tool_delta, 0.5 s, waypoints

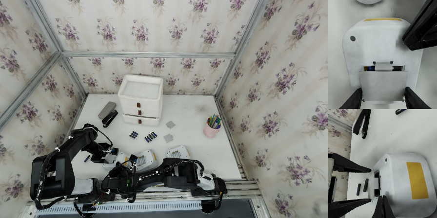R -229 817 271, -44 47 77, 64 76 -11, 0. L -297 829 311, 35 94 -4, -12 1 -99, 54. Camera 882, 3 77 64, 100 -3 0

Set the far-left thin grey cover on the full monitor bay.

R500500500500500500500 L499500506500501499494
